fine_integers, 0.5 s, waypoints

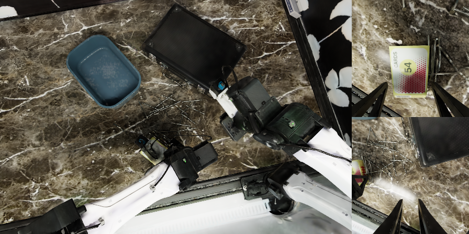R 218 -181 132, 31 16 -94, 48 -88 1, 30. L 138 19 27, 20 18 -96, 64 -77 -1, 86. Camera 126 -9 747, 19 -5 -98, -20 -98 1
21798,-18081,13193,-29201,-7471,-5263,3035,13813,1854,2735,-28344,-10300,-3892,8581

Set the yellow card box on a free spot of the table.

21788,-18087,13188,-29204,-7471,-5256,3012,13649,1926,2298,-28368,-10346,-3727,8496
